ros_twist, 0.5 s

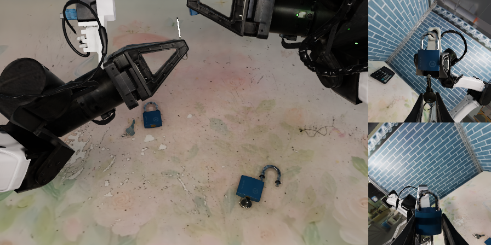R 304 -19 368, 9 99 8, 80 -2 -60, 37. L 261 9 324, 39 -88 29, -75 -12 65, 19. Camera -117 -12 716, 56 2 -83, 2 -100 -1

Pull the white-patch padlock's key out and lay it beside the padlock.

right_twist: {linear: {x: 0.006, y: -0.018, z: -0.145}, angular: {x: -0.60, y: 0.20, z: -0.32}}
right_gripper: {position: 0.000}
left_twist: {linear: {x: -0.013, y: 0.045, z: -0.105}, angular: {x: 0.64, y: 0.27, z: 0.15}}
left_gripper: {position: 0.013}
